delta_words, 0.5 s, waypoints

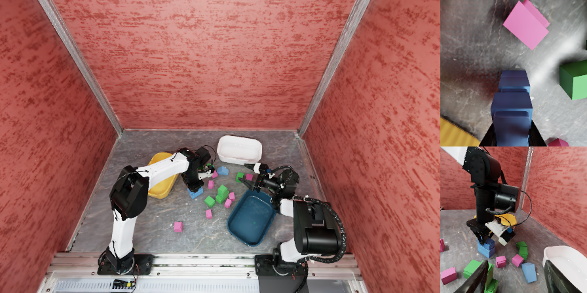R 104 703 427, -90 1 43, 42 -16 89, 62. L -123 843 425, -2 100 -2, 59 -1 -80, 31. Camera 906, 0 78 63, 100 0 0

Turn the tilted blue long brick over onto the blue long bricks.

R tipaway 0 close 1 L right 8 down 22 near 7 tipnear 2 cw 1 tipright 1 close 31
